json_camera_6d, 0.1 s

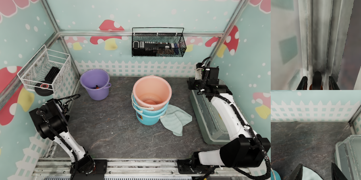R 350 -54 782, -1 -25 97, 100 1 1, 42. L -537 240 914, -37 53 76, 93 23 30, 27. Camera 848, 2 -64 -77
{"right": {"position": [0.350, -0.054, 0.782], "rotation": [0.013, -0.969, -0.248, 1.000, 0.010, 0.011], "gripper": 0.042}, "left": {"position": [-0.537, 0.240, 0.914], "rotation": [0.014, -0.815, 0.580, 0.927, 0.228, 0.298], "gripper": 0.027}}

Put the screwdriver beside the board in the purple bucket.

{"right": {"position": [0.350, -0.054, 0.782], "rotation": [0.013, -0.969, -0.248, 1.000, 0.011, 0.011], "gripper": 0.042}, "left": {"position": [-0.545, 0.237, 0.915], "rotation": [0.008, -0.820, 0.573, 0.916, 0.236, 0.324], "gripper": 0.026}}
